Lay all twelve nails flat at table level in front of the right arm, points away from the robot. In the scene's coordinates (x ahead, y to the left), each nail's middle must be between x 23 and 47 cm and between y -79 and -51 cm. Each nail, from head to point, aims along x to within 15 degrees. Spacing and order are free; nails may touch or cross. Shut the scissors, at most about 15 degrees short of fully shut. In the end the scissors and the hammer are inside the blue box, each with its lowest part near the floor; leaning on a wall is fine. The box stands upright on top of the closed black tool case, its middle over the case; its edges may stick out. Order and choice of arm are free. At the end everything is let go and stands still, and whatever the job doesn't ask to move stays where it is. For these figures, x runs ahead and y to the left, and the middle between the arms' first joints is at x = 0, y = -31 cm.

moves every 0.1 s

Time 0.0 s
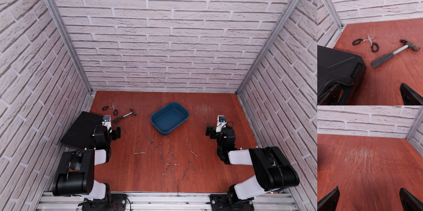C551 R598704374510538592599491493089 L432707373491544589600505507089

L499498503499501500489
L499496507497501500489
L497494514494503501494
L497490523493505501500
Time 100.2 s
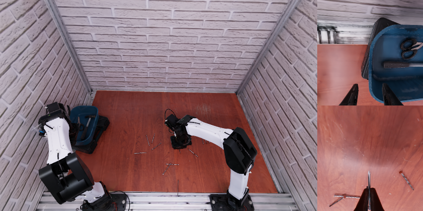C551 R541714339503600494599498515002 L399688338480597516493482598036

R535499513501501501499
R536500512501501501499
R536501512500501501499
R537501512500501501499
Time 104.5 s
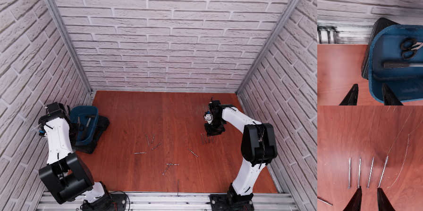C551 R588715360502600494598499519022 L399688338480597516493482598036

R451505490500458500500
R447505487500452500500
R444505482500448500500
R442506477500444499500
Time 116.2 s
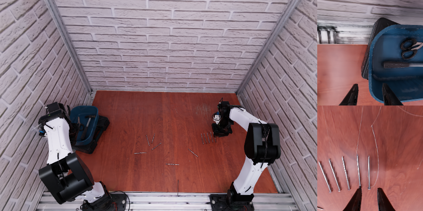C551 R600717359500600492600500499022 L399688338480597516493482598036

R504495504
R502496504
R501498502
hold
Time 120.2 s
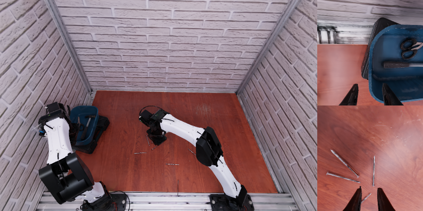C551 R503714345494600498562502422022 L399688338480597516493482598036

R504517495497500494500
R503510496498500496500
R501502497
R500497499
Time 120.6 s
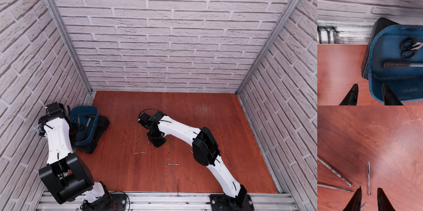C551 R504718343499600495562497422022 L399688338480597516493482598036

R500497500
R500497501
R499497501
R499497501
R499497501
hold
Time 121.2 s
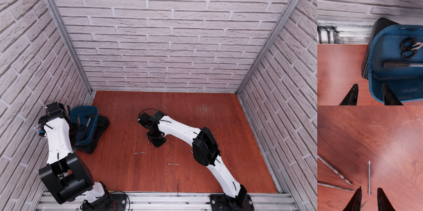C551 R504718344499600495562497422022 L399688338480597516493482598036

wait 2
R499509500500500501506
R498520499500500501506
R498524499
R499523499
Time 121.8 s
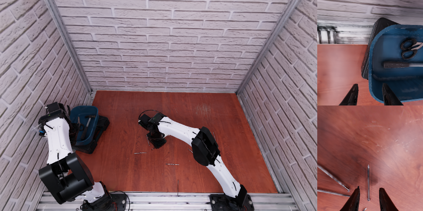C551 R504721343499600495562497422028 L399688338480597516493482598036

R498519500
R498519500
R499521499
R500523498
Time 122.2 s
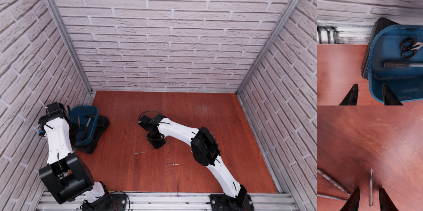C551 R504724344497600497562499422028 L399688338480597516493482598036

R501516498499499499483
R501508497499499499483
R501505497499500499480
R501505497499500498489
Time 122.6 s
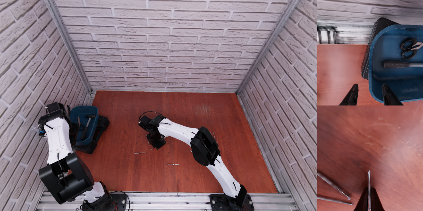C551 R504724344497600497562499422002 L399688338480597516493482598036

R502488497
R502470497
R501473498
R503484497
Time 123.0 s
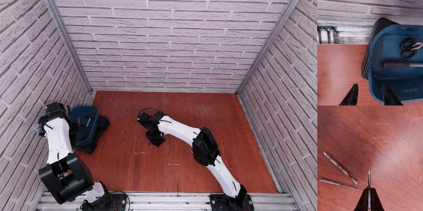C551 R502717345496600498562500422002 L399688338480597516493482598036

R506497494498499498499
R505501495498499498499
R503501496
R503501497
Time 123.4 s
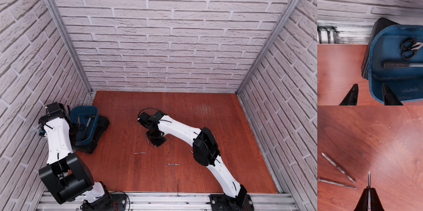C551 R503717344498600496562498422002 L399688338480597516493482598036

R502501497
R501501498
hold
R499497501
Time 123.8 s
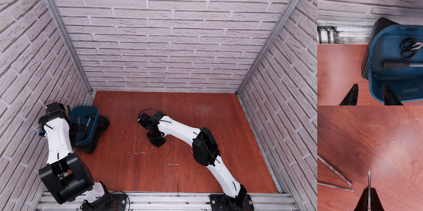C551 R504718343499600495562497422002 L399688338480597516493482598036

R498497501
R499497501
R499497501
R499497501
R499498501
R499498501
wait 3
R503498501
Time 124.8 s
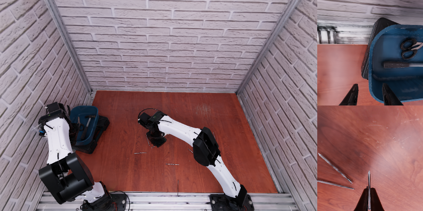C551 R504717343499600496563498422002 L399688338480597516493482598036

R508496502500498500499
R517493503500496500499
R524491505500494500499
R532492508500492501499
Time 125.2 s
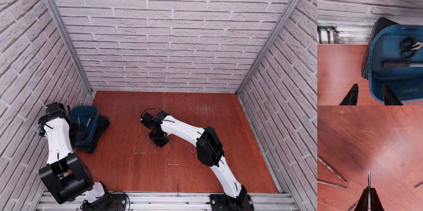C551 R508715342500600495566497425002 L399688338480597516493482598036

R537494511500491501499
R540498512500489501499
R539500512501488501499
R539502511501487501499
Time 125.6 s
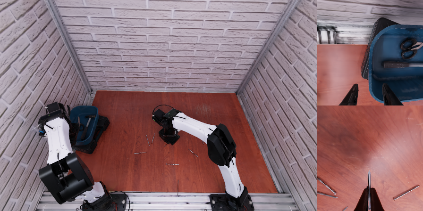C551 R524713345500600494573496431002 L399688338480597516493482598036

R538502510501486502499
R538501511501486502499
R538501512501486502499
R538501512501485502499
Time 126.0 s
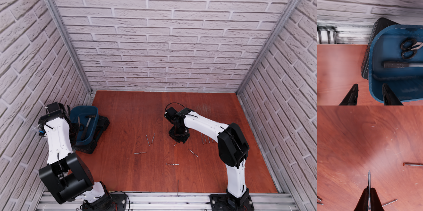C551 R538713347500600495580497440002 L399688338480597516493482598036

R539502511500485501499
R539502510500485501499
R539502510500485501499
R540502509500485501499
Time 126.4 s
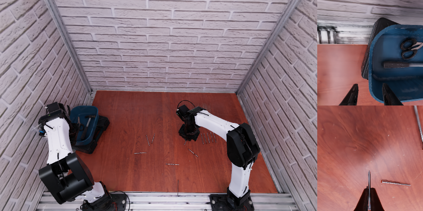C551 R552713350500600494587497450002 L399688338480597516493482598036

R540502509500485501499
R540502509501485501499
R539502509501485501499
R539502509500485501499
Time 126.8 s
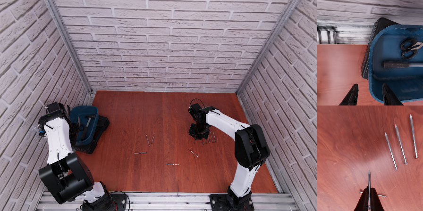C551 R566713352500600494592498461002 L399688338480597516493482598036

R540502510500485501499
R541503510500484501499
R541503508500484501499
R540502508500484501499
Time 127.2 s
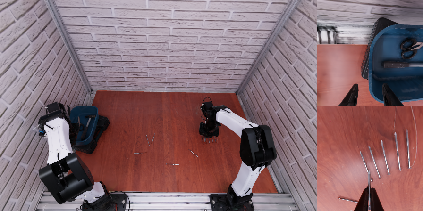C551 R579713354501600494595498470002 L399688338480597516493482598036

R539502508500484501499
R539503508500484501499
R540505508500484501499
R538511508500485501499
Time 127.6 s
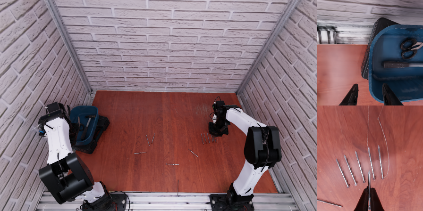C551 R595713357501600495599498483002 L399688338480597516493482598036

R537518508500485501499
R528526507499486501499
R520534505498487501499
R511535504497491501499
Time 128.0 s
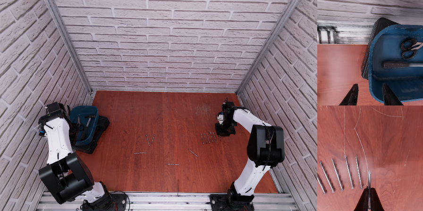C551 R605717359502600496600498494002 L399688338480597516493482598036

R506533503497494501499
R504526504498497501499
R504523503
R503519501498500501514
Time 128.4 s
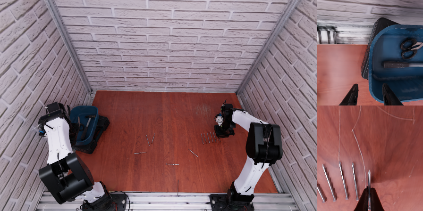C551 R605721360502600496600498499003 L399688338480597516493482598036

R503516500498500501513
R502494499497500501518
R502474499497501501508
R502475499497501501505
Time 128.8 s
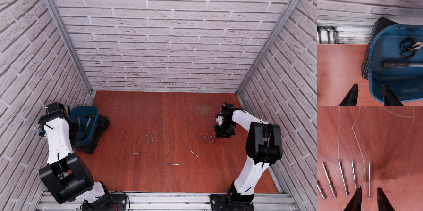C551 R606719359502600495600498500021 L399688338480597516493482598036

R502481501
R501492499
R501499498
hold
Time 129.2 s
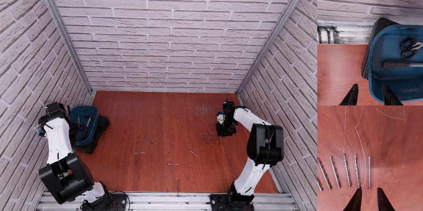C551 R606715359502600494600498500022 L399688338480597516493482598036

R502500502
R502500503
R501501503
R500502501
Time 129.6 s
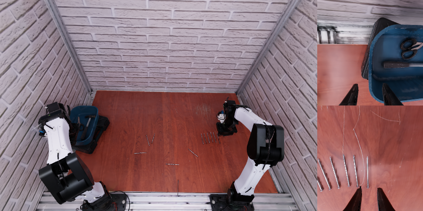C551 R606714359502600495600498499022 L399688338480597516493482598036

R499503500
R499504500
R499504500
R499503500
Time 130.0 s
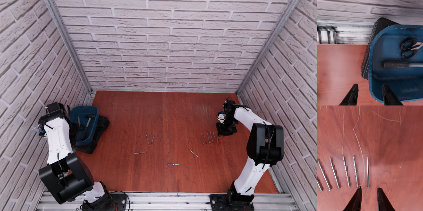C551 R606715360501600494600499499022 L399688338480597516493482598036

hold
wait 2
R497500502
R490500507501501499500
R480499514501502498500
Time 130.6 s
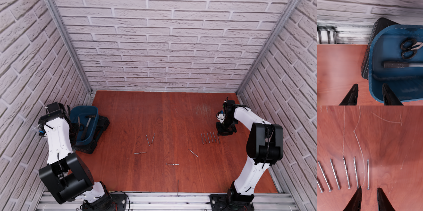C551 R606715360501600494600499499022 L399688338480597516493482598036

R466498522501503497500
R451497527502505496500
R439497528503507495500
R429498525504510494500
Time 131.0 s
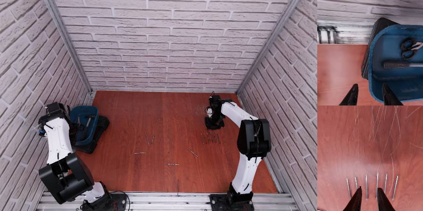C551 R588714371503600498600497499022 L399688338480597516493482598036

R420499521505512493500
R412500515506514493500
R407501506507515494500
R404502497508516494500
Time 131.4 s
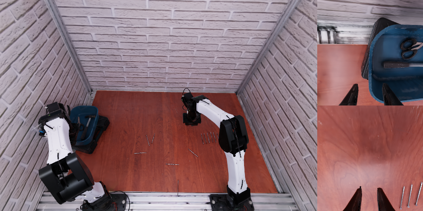C551 R555714376506600504600494493022 L399688338480597516493482598036

R405503487509516495500
R408504478510516497500
R416505470510516498500
R426504467510516499500
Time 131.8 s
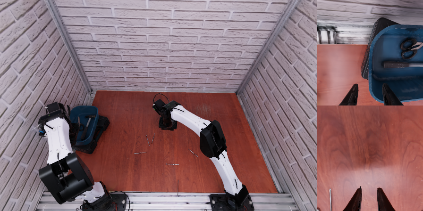C551 R521716369506599512599495486022 L399688338480597516493482598036

R436504468510515500500
R450504471509513500500
R465504477508512499500
R481503486506510498500
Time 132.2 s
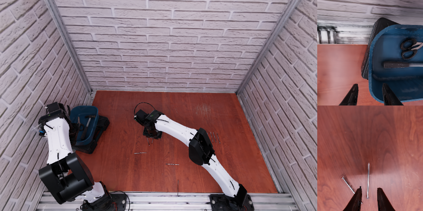C551 R501717358505598518598499478022 L399688338480597516493482598036

R495502496505508498500
R504501502504506497500
R506500504504504497500
R506500504503503497500
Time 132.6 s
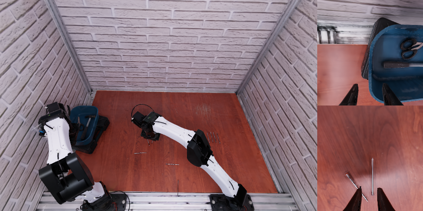C551 R500718356505598519597500474022 L399688338480597516493482598036

R505500504503502497500
R505500504503502497500
R504500504503502497500
R503501503502501498500
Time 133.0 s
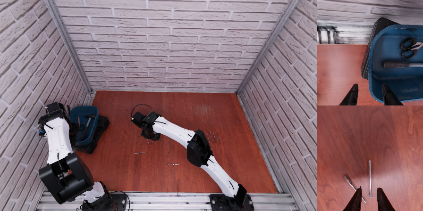C551 R501717357508598520596498473022 L399688338480597516493482598036

R501501502
hold
hold
hold
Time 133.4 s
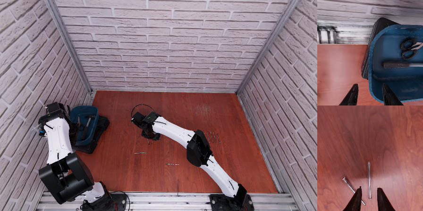C551 R501718358509597521596497472022 L399688338480597516493482598036

hold
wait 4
R500511499500498500506
R500523499500496500506
R501525499500496500500
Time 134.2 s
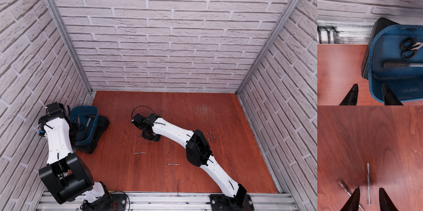C551 R502721357509597521596497473027 L399688338480597516493482598036

R499517501501497502500
R494507504502498504500
R500500500500500500500
R500500500
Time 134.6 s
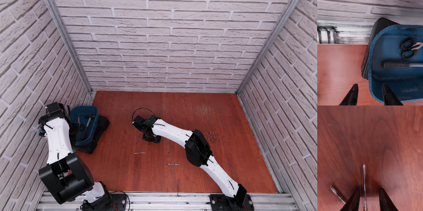C551 R503724357511597520596494474027 L399688338480597516493482598036

hold
hold
R502501499
R502505499
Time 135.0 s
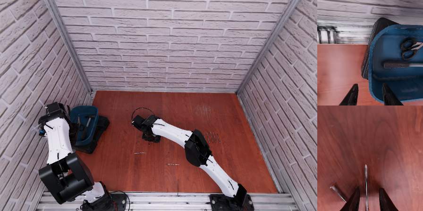C551 R503724357511597520596494474027 L399688338480597516493482598036

R501510499
R501510500500500500473
R501510499500500500473
R502508499500500500489
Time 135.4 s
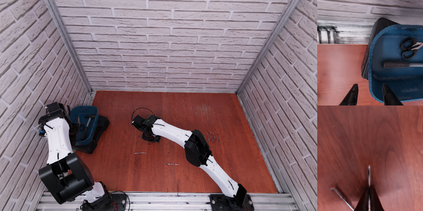C551 R502724357510597520596495474002 L399688338480597516493482598036

R503508498
R503509498
R503508497
R502490499
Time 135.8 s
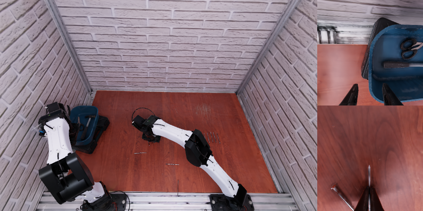C551 R502724357510597521596496474002 L399688338480597516493482598036

R501472499
R500472500
R500478500
R504492496
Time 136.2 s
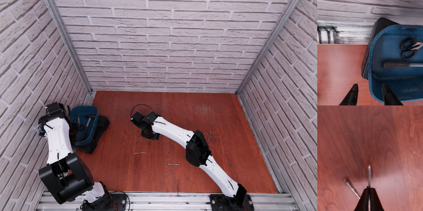C551 R501718358509597521596496474002 L399688338480597516493482598036

R505498496498500497499
R502497498
R500497499
R500497500
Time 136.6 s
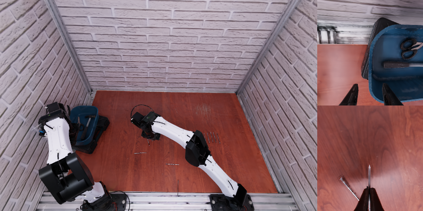C551 R502718357511597520596494474002 L399688338480597516493482598036

R500498500
R499498500
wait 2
R501498501
R503497501
R506496501
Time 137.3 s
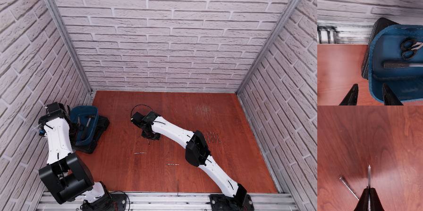C551 R502717357512597519596494474002 L399688338480597516493482598036

R509494501
R512491501501499501499
R512483504502498503499
R512476506503498505499
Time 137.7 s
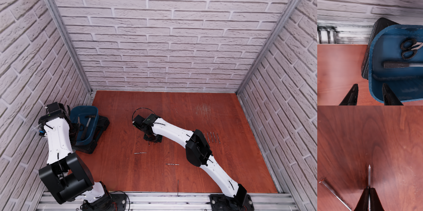C551 R506721355516597516596489475002 L399688338480597516493482598036

R512474509504498506499
R515477508504498506499
R517481506503497505499
R521483506503497505499
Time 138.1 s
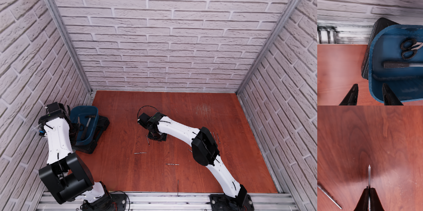C551 R513718355515597517596490475002 L399688338480597516493482598036

R523484506503496505499
R529484507503496506499
R532484507503496506499
R534485507503495507499
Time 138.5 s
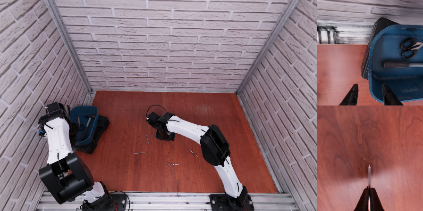C551 R524717356515597517597489476002 L399688338480597516493482598036

R534485507503494507499
R534487506503494507499
R534488506503494507499
R534489506503493506499
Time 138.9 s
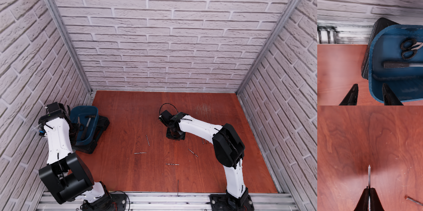C551 R538717356514597518597490478002 L399688338480597516493482598036

R534489505503493506499
R534489505503493506499
R535490504503493506499
R535490504503493506499
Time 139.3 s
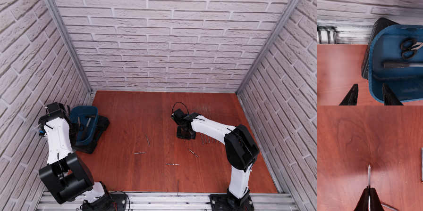C551 R551716357513598517598491481002 L399688338480597516493482598036

R535491504503492506499
R535492504503492506499
R535492503503492505499
R535492503503492505499
